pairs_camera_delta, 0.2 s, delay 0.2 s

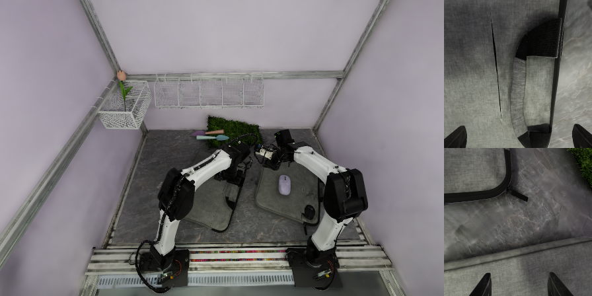R 229 72 934, -31 28 91, 45 -80 40, 46. L 38 164 865, 2 58 82, 94 26 -21, 88. Camera 875, 0 -64 -77

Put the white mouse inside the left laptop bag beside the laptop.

R: position x=+29 y=+23 z=-24 rotation rx=-4.0 ry=+13.8 rz=+20.4 grip=+1 | L: position x=+0 y=+0 z=+0 rotation rx=+0.1 ry=-0.1 rz=+0.0 grip=-1
